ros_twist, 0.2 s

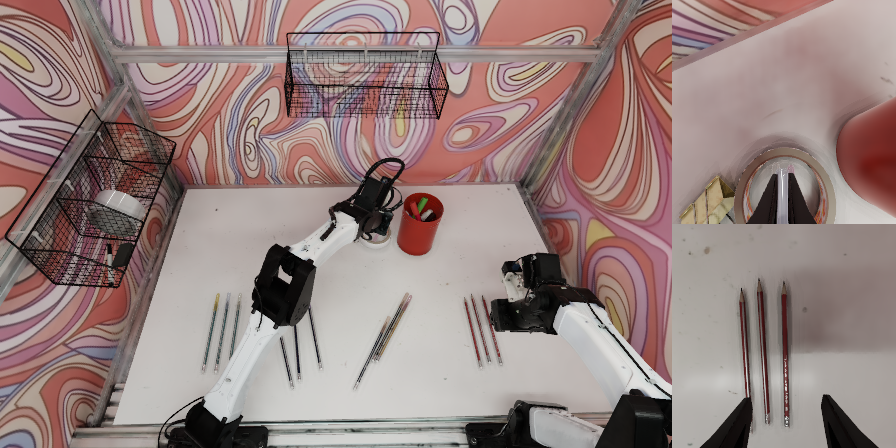R 237 -325 83, 32 0 -95, -1 -100 0, 50. L 555 -64 68, 60 -33 -73, -48 -88 0, 9. Camera -117 64 875, 63 -1 -78, -1 -100 0

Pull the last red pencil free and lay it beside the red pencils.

right_twist: {linear: {x: 0.000, y: 0.002, z: -0.001}, angular: {x: 0.00, y: 0.00, z: 0.00}}
right_gripper: {position: 0.050}
left_twist: {linear: {x: -0.002, y: 0.000, z: -0.032}, angular: {x: 0.01, y: 0.05, z: 0.00}}
left_gripper: {position: 0.000}
